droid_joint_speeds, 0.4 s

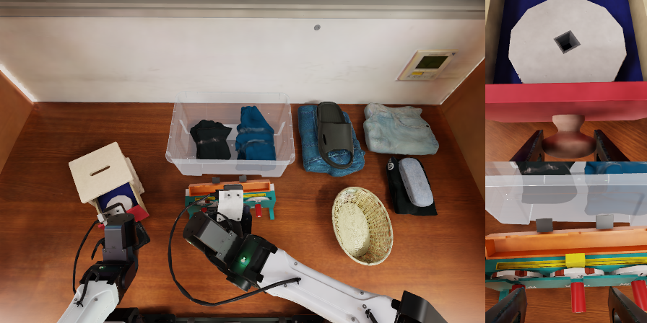R joints 60 85 59 -27 39 45, 277 17 180, 77 9 -63, 6 -100 -6, 51. L joints 0 58 16 -6 -21 -23, 252 308 59, 60 35 -72, 51 -86 0, 32. Camera 60 -15 820, 47 -1 -88, 0 -100 1

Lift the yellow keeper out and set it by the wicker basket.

[-0.10, 0.18, -0.16, 0.55, 0.01, -0.20, 0.46, 0.00, 0.00, 0.00, 0.00, 0.00, 0.00, 0.78]
